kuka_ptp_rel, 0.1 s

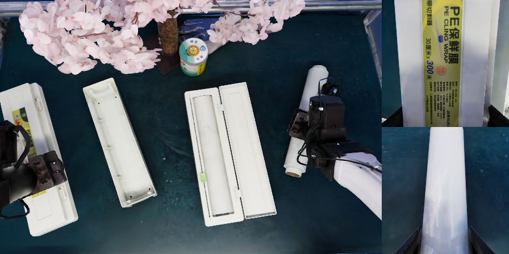R joints 4 97 47 -1 15 19, 398 -321 36, 59 -22 -78, -34 -94 0, 54. L joints 2 70 59 -61 -6 -18, 254 327 146, 30 11 -95, 35 -94 0, 86. Camera 151 3 769, 30 -1 -95, -3 -100 0

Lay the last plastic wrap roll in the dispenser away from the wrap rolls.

R: PTP_REL {A1 0.18, A2 -0.30, A3 0.24, A4 -0.49, A5 0.76, A6 0.16}
R: GRIP(13.3)
L: GRIP(45.5)
